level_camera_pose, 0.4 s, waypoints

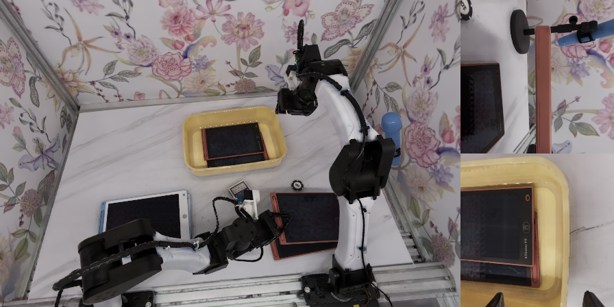R 160 660 592, -26 91 32, 97 23 11, 50. L 138 723 266, 84 22 50, 25 -97 0, 5. Camera 847, -2 84 55, 100 2 0
R540665398474591532597523511050 L534681317584522550525403500005

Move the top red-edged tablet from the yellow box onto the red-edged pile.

L533692315581530550532405505000
